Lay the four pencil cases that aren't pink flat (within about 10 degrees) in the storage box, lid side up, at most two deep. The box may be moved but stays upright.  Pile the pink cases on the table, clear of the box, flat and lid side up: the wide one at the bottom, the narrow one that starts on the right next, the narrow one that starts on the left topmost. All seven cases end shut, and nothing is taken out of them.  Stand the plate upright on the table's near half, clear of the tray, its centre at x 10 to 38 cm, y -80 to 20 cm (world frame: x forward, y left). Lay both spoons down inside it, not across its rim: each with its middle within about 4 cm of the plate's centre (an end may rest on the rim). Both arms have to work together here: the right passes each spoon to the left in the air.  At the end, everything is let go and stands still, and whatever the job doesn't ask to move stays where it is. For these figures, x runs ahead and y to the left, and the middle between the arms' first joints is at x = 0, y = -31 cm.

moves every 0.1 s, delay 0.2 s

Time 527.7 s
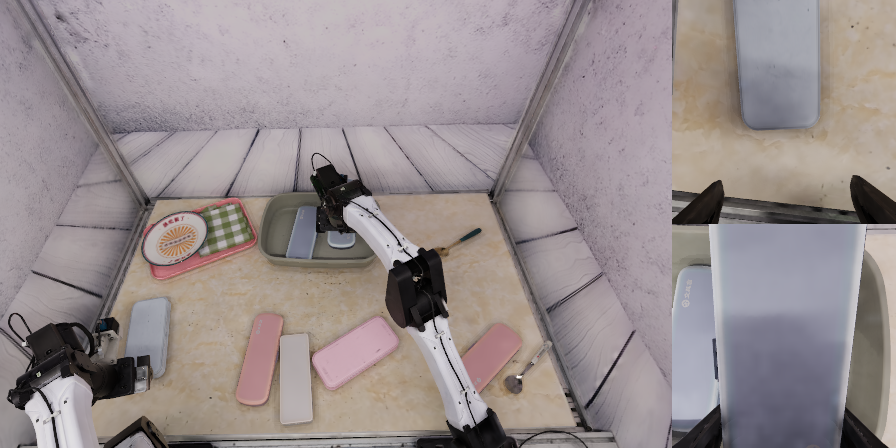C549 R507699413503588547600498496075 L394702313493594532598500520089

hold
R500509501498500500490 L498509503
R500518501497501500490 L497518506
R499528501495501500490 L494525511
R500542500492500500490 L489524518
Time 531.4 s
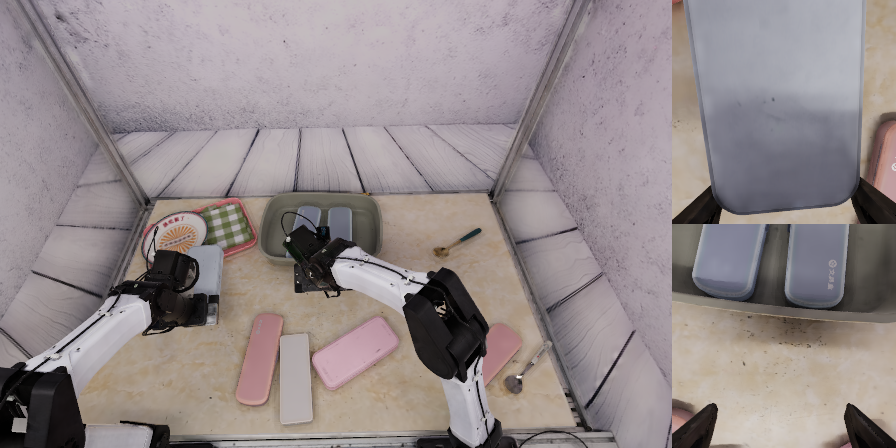C549 R496703371498589545600500505089 L422704351499594534600498508088

R494503461503502499500 L526490529501499503490
R495504461503502499500 L526491528501499503490
R496504460502502499500 L526492528501499503490
R497504461502502498500 L526493528501499503490
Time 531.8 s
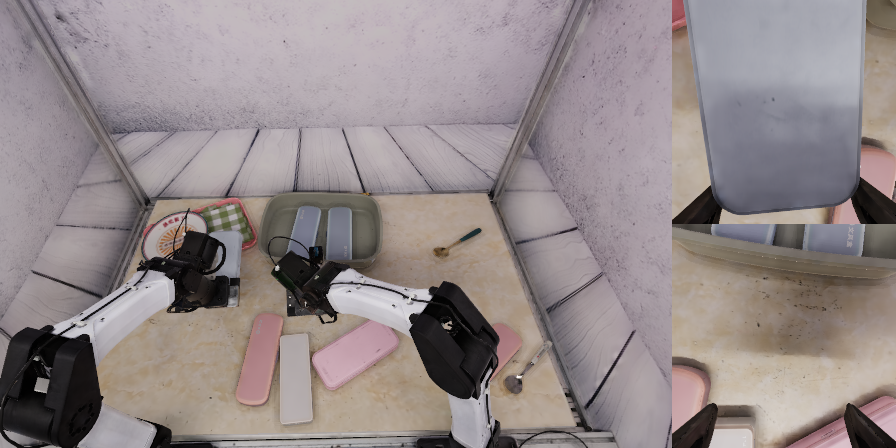C549 R492703357496589546600500507089 L433702360500594534600498506088

R497504461502502498500 L526494528501500503490
R499506460502502497500 L526495528
R502507459502502497500 L526495528501500503490
R502507459502502496500 L527497529500500503490
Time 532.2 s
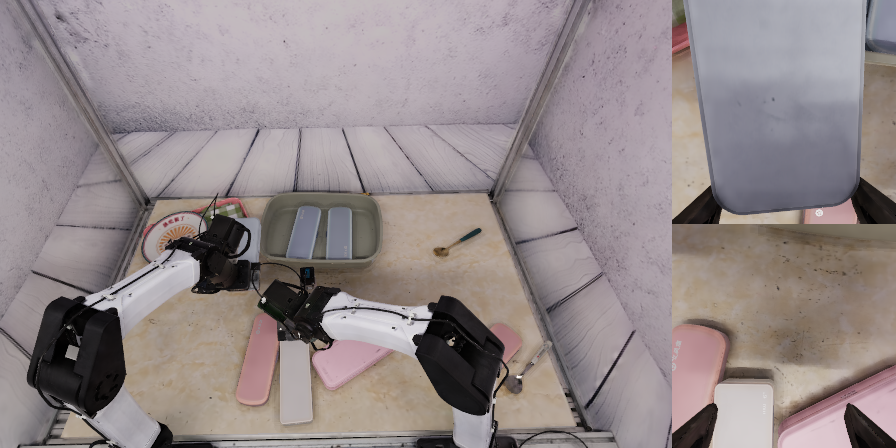C549 R488704344494588546600502510089 L444700370501594535600498504088

R503506459502502496500 L527498528500500503490
R502506460502502496500 L526499528500500503490
R504506460502502496500 L526500526500501504490
R505506461503502496500 L526500526500501504490
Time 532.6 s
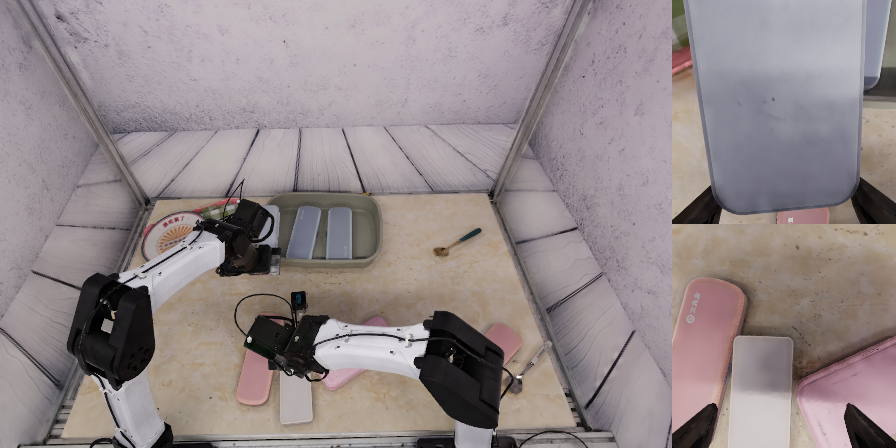C549 R484705330492589546599503512089 L455699380502593536600497501088

R505506461503502496500 L527500526500501504490
R506506462503503495500 L526501526500501504490
R506506467503503495500 L523502524500500504490
R508506479503503495500 L513503516499500504490
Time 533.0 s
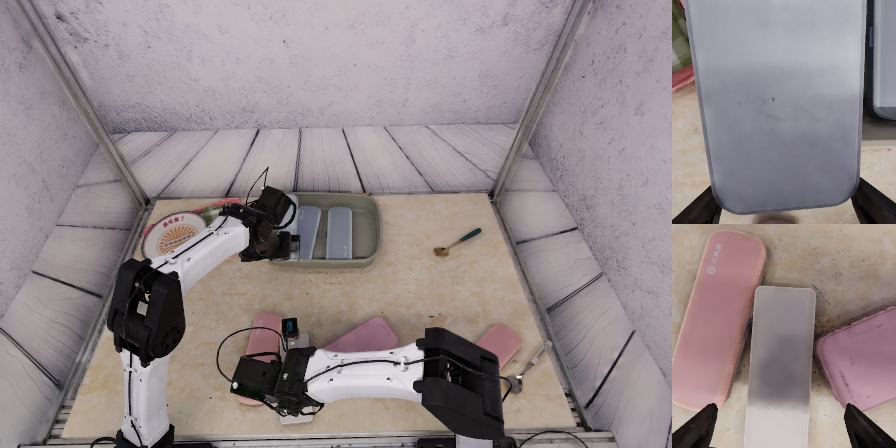C549 R481706315490589545599504514089 L466699390504593537600497498088

R508506487504503495500 L510503512499500504490
R507506491504503495500 L507503510499499505490
R506506492504502494500 L509502511500500504490
R506507493504501494500 L508504509499500504490
